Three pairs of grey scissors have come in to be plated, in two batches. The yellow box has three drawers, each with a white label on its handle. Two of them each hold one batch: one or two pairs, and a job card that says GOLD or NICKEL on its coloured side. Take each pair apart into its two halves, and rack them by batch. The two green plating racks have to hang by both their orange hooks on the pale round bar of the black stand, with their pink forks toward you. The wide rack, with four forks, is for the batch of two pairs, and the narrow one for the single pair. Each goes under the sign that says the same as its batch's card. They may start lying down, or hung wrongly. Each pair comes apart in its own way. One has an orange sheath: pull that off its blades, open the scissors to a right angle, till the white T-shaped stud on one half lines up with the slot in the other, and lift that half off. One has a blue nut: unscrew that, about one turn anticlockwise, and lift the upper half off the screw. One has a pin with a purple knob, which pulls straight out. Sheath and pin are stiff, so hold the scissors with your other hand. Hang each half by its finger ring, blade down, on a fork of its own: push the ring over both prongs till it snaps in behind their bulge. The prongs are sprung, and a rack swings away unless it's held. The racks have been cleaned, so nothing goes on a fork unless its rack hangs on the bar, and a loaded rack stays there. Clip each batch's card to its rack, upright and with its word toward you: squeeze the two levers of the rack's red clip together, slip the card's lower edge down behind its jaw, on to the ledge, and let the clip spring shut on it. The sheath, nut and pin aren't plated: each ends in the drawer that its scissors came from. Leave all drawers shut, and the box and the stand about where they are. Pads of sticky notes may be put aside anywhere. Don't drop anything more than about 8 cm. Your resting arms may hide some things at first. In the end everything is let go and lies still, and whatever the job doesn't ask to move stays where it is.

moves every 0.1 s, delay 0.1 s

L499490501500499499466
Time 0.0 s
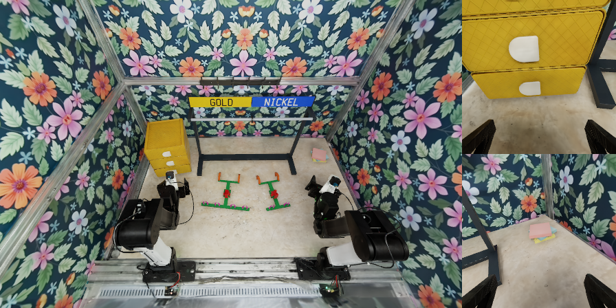C550 R611685364538513592591514461089 L433698372485531594599506514089

L497480503501499499466
L494461505502498498481
L492448508503497497500
L490446507501496496500
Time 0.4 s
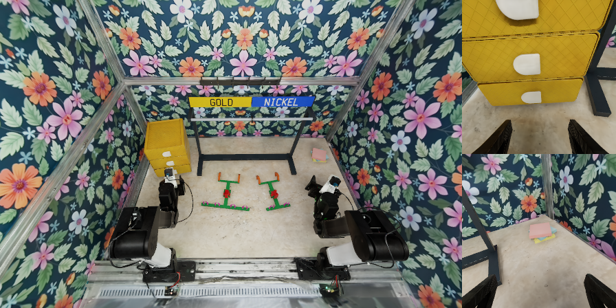C550 R611685364538513592591514461089 L432690374484528595599505515055

L490453505498496496500
L491469502494497496500
L492479500493497496500
L494494498493498497500
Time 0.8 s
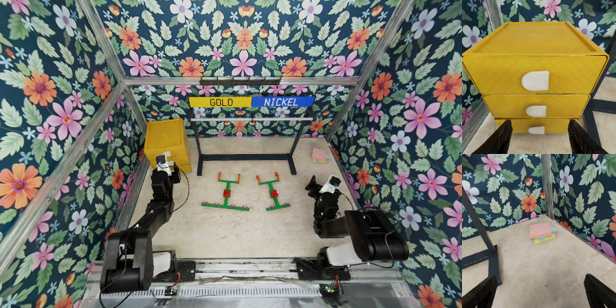C550 R611685364538513592591514461089 L430671377482523596598502519055

L497501497495499498500
L498503497496499498500
L498499498
L498496499
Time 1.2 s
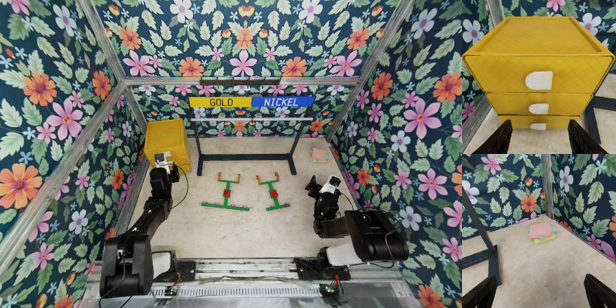C550 R611685364538513592591514461089 L429671377481528594598501519055

L498493500
L498492500
L499492501
L500496500
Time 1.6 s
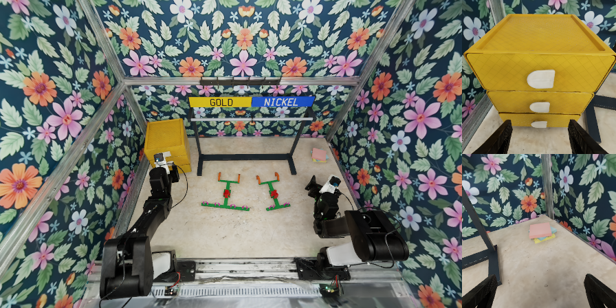C550 R611685364538513592591514461089 L429671376480529594598501520055

hold
hold
hold
L498500512
L495501522
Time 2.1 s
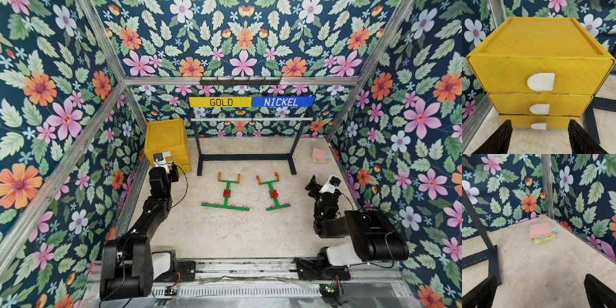C550 R611685364538513592591514461089 L429670377481528594598500520055

L494502526
L495504525
L497502521
L497499519502501501500
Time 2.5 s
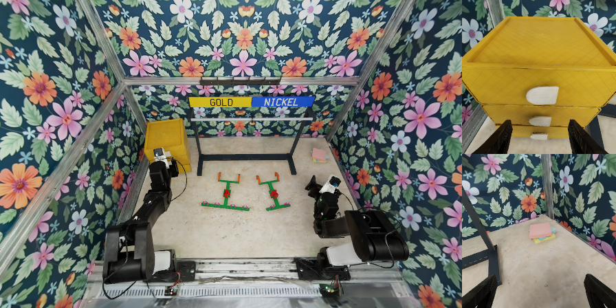C550 R611685364538513592591514461089 L427671383480530593598500520055

L497499515
L498500513
L499501512
L498502513
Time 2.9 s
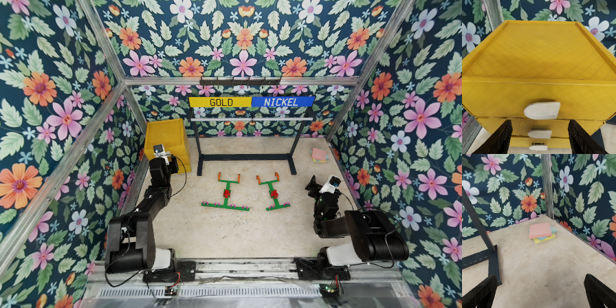C550 R611686364538513592591514461089 L426670387481529594598499520055

L498502512
L498502512
L498502510
L499503507
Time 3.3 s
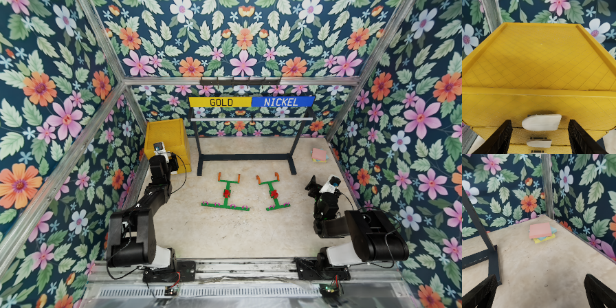C550 R611686364538513592591514461089 L426670390481529594598499520055

L499503505
L500504504
L499504504
L499504504
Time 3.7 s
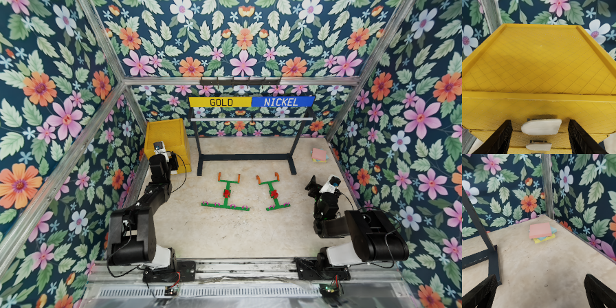C550 R611686364538513592591514461089 L426670391481528594598499520055

L500503503
hold
hold
L500499501501500501476
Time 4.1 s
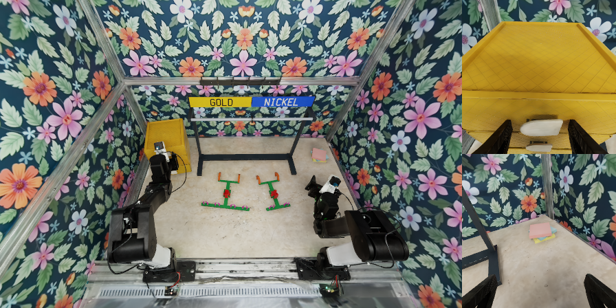C550 R611686364538513592591514461089 L426671392481529594598500520055

L500499501501500501476
L499499500500500500486
L499499500500500500495
L500499500500500500495
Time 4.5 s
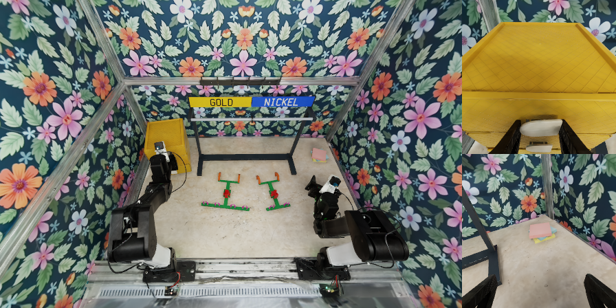C550 R611686364538513592591514461089 L426671392482528594598500519036

L499499500500500500495
L499499500500500500505
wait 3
L502500489
L504500478
L507501464
L509501453
L510501456
L510501457
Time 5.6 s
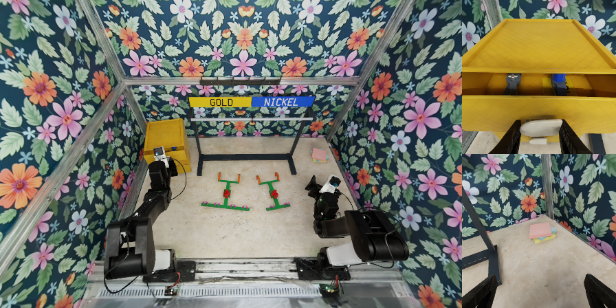C550 R611686364538513592591514461089 L427671383482528594598500519036

L510501456
L509501457
L509501457
L508501461
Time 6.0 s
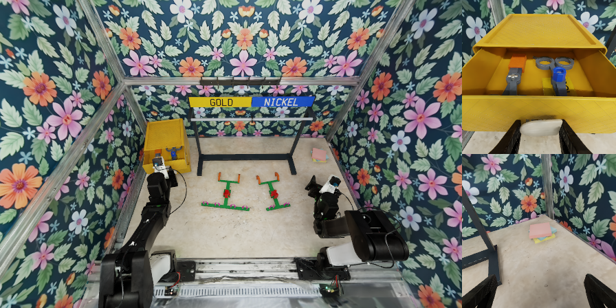C550 R611686364538513592591514461089 L429671371482529594598500518036

L508501464
L507501470
L505501475
L504501480
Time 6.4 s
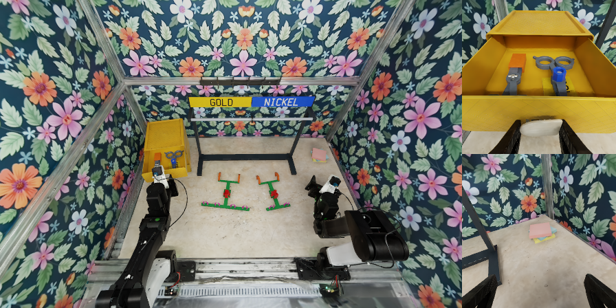C550 R611686364538513592591514461089 L432671359482529594598500519036

L504501483
L503501486
L503501487
L503501488
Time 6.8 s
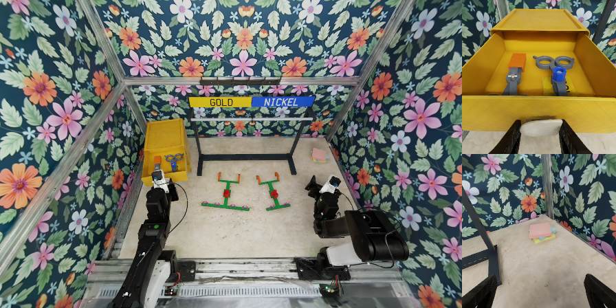C550 R611686364538513592591514461089 L433671355482529594598500519036

L503501488
L502501488
L502501491
L501501494
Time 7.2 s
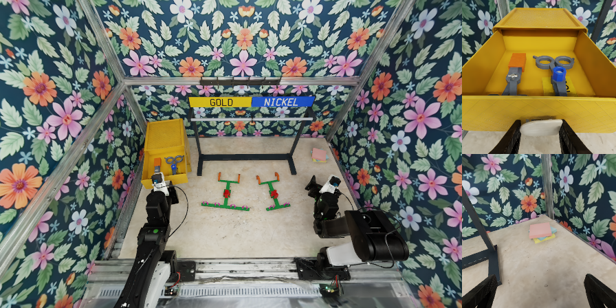C550 R611686364538513592591514461089 L433671352482529594598500519036

L501501497
L500501498
L501501498
L501501498
L500501498
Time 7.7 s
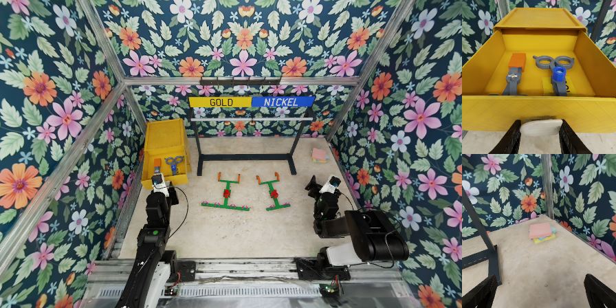C550 R611686364538513592591514461089 L434671351482529594598500519036

hold
hold
hold
hold
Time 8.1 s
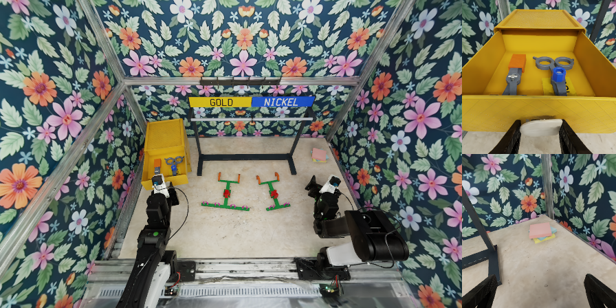C550 R611686364538513592591514461089 L434671351482528594598500519036

hold
L499500500500499500519
L499500500500499500519
L500501500499500500513
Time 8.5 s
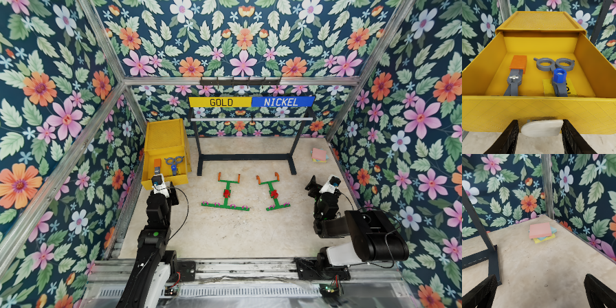C550 R611686364538513592591514461089 L433670351480526594598500520048

L502504499
L503506499497502499500
L503506499497501499500
L503506499497501499500
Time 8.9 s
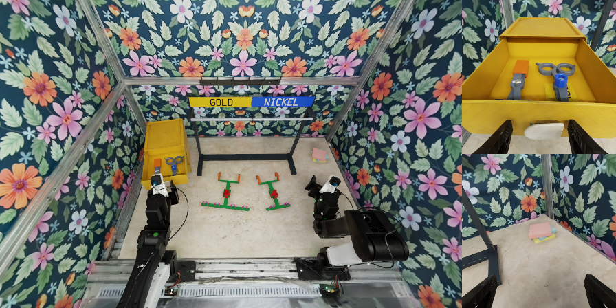C550 R611686364538513592591514461089 L433668351480524595598500521055

L502505499
L502494494
L503482489
L502459490497500499500
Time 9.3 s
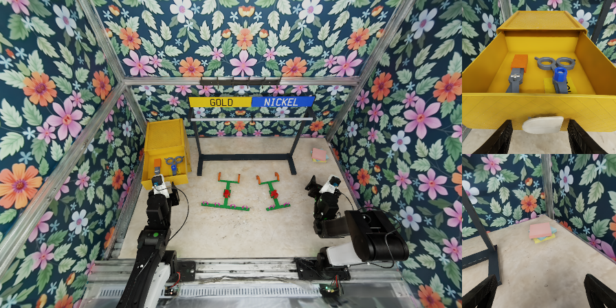C550 R611686364538513592591514461089 L434670350481528594598501520055

L500442494495500498500
L497447499488499497500
L497471502478499496500
L497495505470499494500
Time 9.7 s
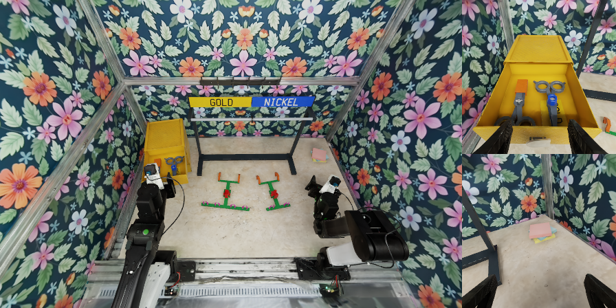C550 R611686364538513592591514461089 L434649349482529594598500519055

L497504506468500494500
L498507508469500493500
L499508508470500493500
L500512509471500493500
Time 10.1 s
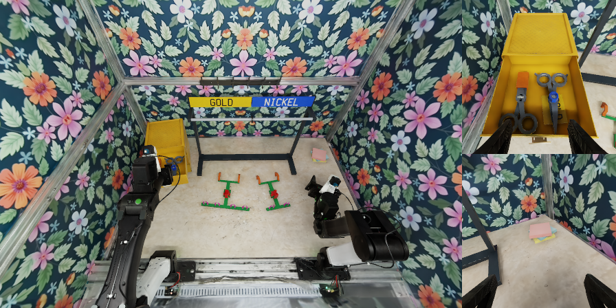C550 R611686364538513592591514461089 L433645355483555582598502519055

L499515509472499493500
L499512501480499494500
L498514499482499495500
L497514496484499496500
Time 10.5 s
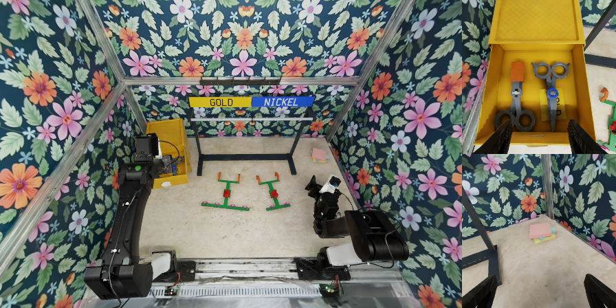C550 R611686364538513592591514461089 L433648360487575565598501518055

L497512501486499496500
L497512501487499497500
L497511499488499497500
L497509499490499497500
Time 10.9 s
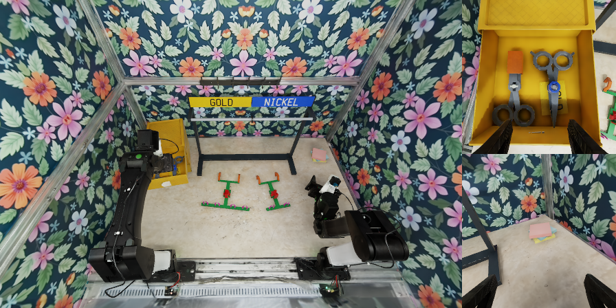C550 R611686364538513592591514461089 L433652362489583554598501518055

L496509499491499497500
L496510499491499498500
L497507498493499498500
L498504498495499499500
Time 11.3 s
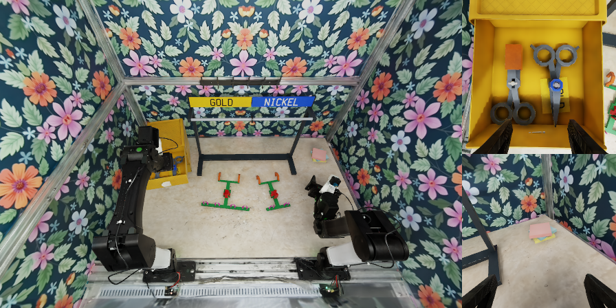C550 R611686364538513592591514461089 L432654362491588547598500519055

L498501497
L498500498
L498500499
L497501499
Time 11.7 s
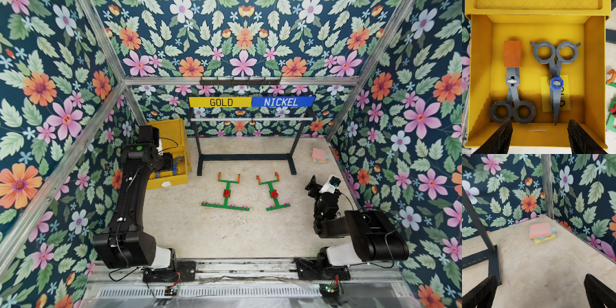C550 R611686364538513592591514461089 L432655362491589545598500519055

L498501500
L498501500
hold
hold
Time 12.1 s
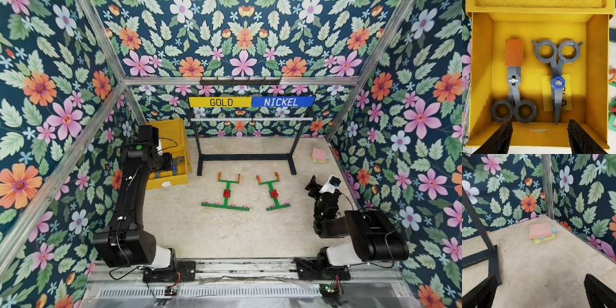C550 R611686364538513592591514461089 L432655362491589544598500520055

hold
hold
L512495499500502500490
L524490499500504500490
L536486499499505500494
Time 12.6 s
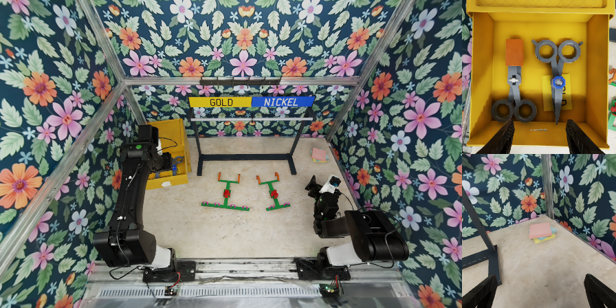C550 R611686364538513592591514461089 L432655362491589544598500520051

L543486500497506500500
L541489499496504500500
L540495499494503500500
L539499498492503501500
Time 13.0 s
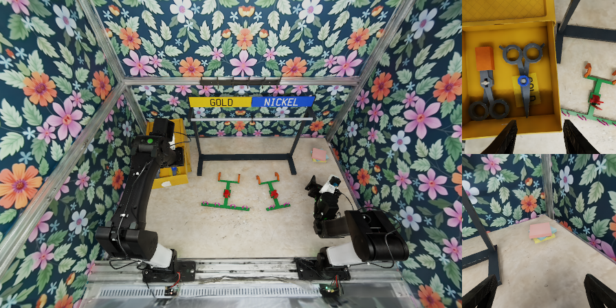C550 R611686364538513592591514461089 L447649363498589545600498509045

L540501499492503501500
L539507499491503501500
L538513497490503501500
L538516498490503502500
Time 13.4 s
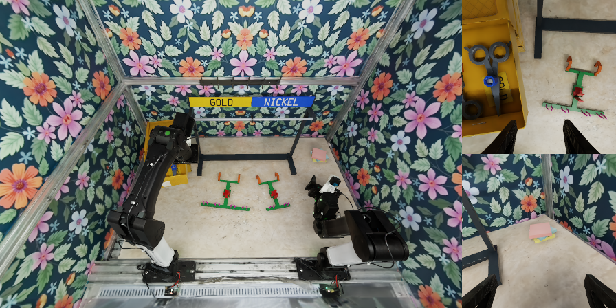C550 R611686364538513592591514461089 L462648365502592539600497503045

L536522497490503502500
L535526496490503502500
L532530495490502502500
L530533495491502502500
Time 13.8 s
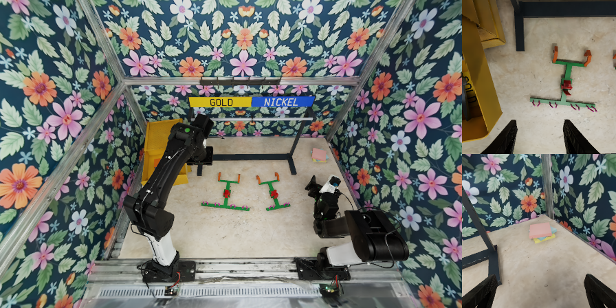C550 R611686364538513592591514461089 L474655366503595530600497497045

L529536495491502502500
L528539493491502502500
L527543493492502501500
L526545492492502501500
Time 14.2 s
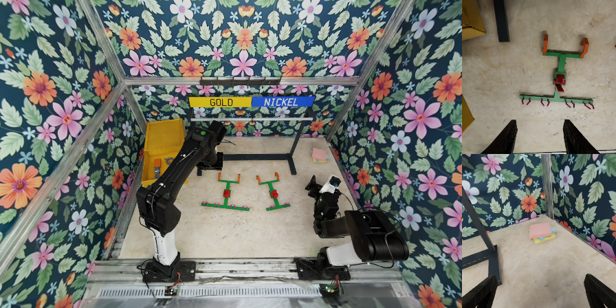C550 R611686364538513592591514461089 L483664364502598521600499494045

L525545492493502501500
L524544493493502502500
L522542492494502502500
L518538492495502502500
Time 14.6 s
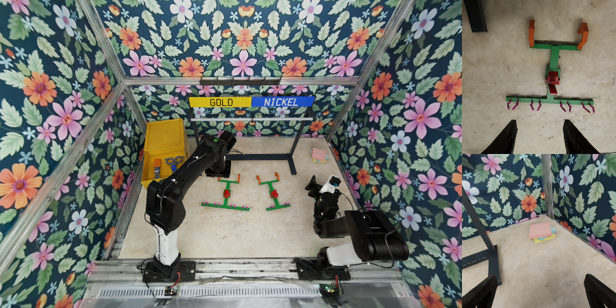C550 R611686364538513592591514461089 L490677362502599514600499491045

L514532492495501501500
L510524494497500501500
L509521494497500501500
L507520492497501502500
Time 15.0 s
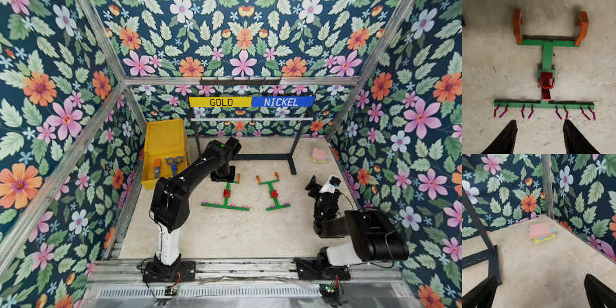C550 R611686364538513592591514461089 L494685361502599511599499490045

L507520492496501502500
L505520491496501502500
L504519491496500502500
L504518491496500503500
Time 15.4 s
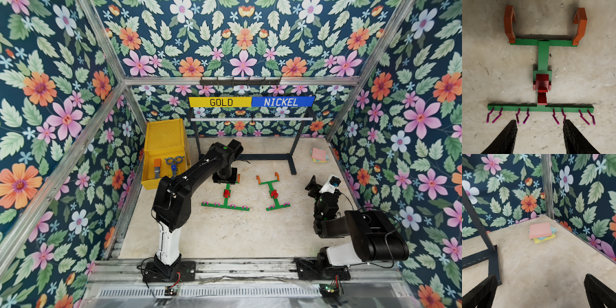C550 R611686364538513592591514461089 L496688361502600510599499489045

L504517491496501503500
L504517491496501503500
L502513491497501502500
L500511491497500502500
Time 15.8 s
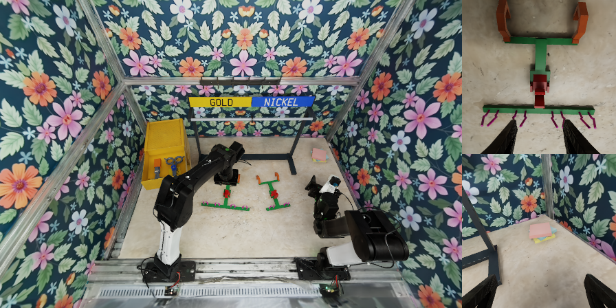C550 R611686364538513592591514461089 L497691361502600508599499489045

L500510491497500502500
L500508492497500502500
L500508492497501503500
L499508492497501503500
L499508492497501503500
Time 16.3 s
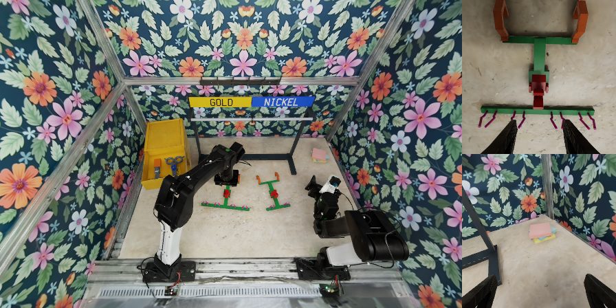C550 R611686364538513592591514461089 L498692360502600508599499489045

L498506494498500502500
L497503497
L498501499
hold
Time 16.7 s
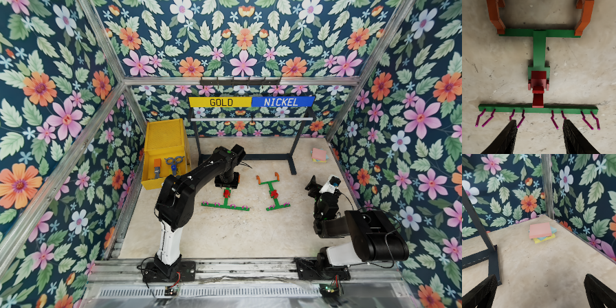C550 R611686364538513592591514461089 L498693359500600506599500489045

hold
L498512500
L497523499
L498523500
L501519505
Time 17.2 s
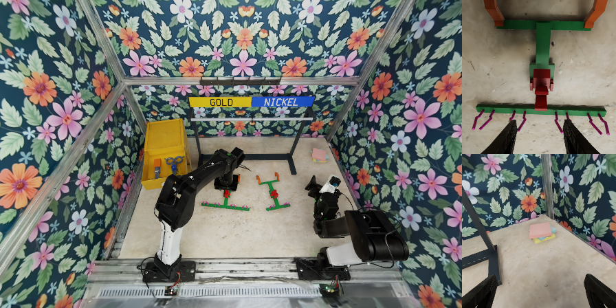C550 R611686364538513592591514461089 L496698356498600503599502489045

L504515510504500497500
L504517509503500497500
L503513508502500498500
L504511508502501498500
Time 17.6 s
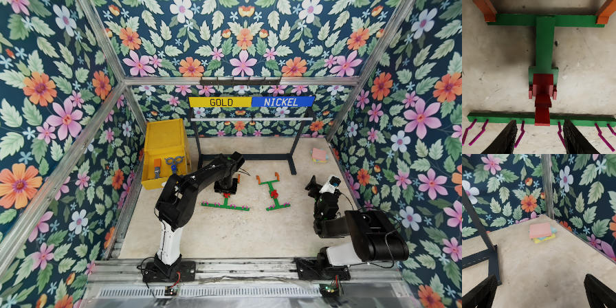C550 R611686364538513592591514461089 L496704357499600503599502489045

L504509507502501498500
L503510506502501498500
L502510505
L502510505
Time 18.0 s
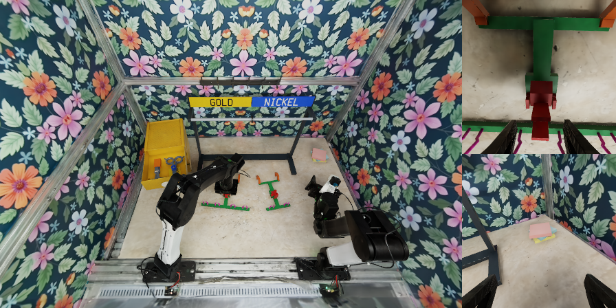C550 R611686364538513592591514461089 L497707357499600504599501489045

L502510505
L502507505
L502505505
L502502505
